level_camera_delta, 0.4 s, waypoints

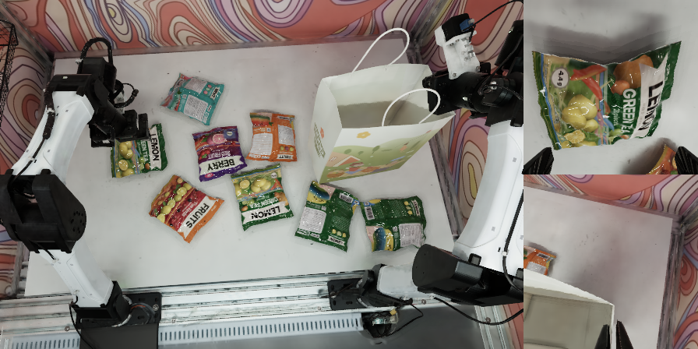R 318 557 369, -19 75 64, 95 -1 30, 4. L -339 793 356, 3 100 2, 99 -4 16, 90. Camera 890, 0 95 31, 100 0 0

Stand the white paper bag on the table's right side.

R567508510504529495498 L495504497496501503501
